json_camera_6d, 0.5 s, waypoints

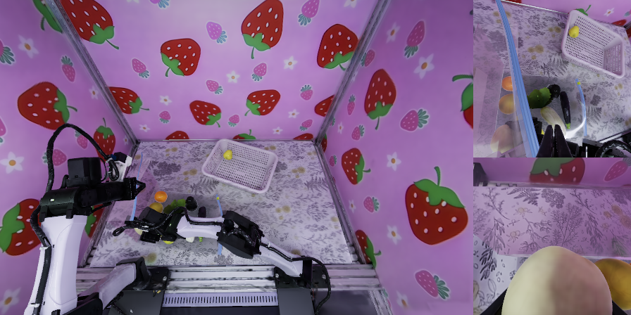R -383 296 826, -73 24 64, 14 -86 49, 70. L -327 98 669, 35 -1 94, 93 -12 -34, 3. Camera 900, 0 -63 -78
{"right": {"position": [-0.383, 0.296, 0.826], "rotation": [-0.670, -0.444, -0.595, 0.140, -0.863, 0.486], "gripper": 0.070}, "left": {"position": [-0.327, 0.098, 0.669], "rotation": [-0.112, -0.993, 0.029, 0.932, -0.115, -0.345], "gripper": 0.003}}

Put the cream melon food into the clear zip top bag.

{"right": {"position": [-0.395, 0.323, 0.857], "rotation": [-0.689, -0.445, -0.573, 0.160, -0.863, 0.478], "gripper": 0.030}, "left": {"position": [-0.326, 0.099, 0.669], "rotation": [-0.111, -0.993, 0.035, 0.930, -0.116, -0.350], "gripper": 0.000}}
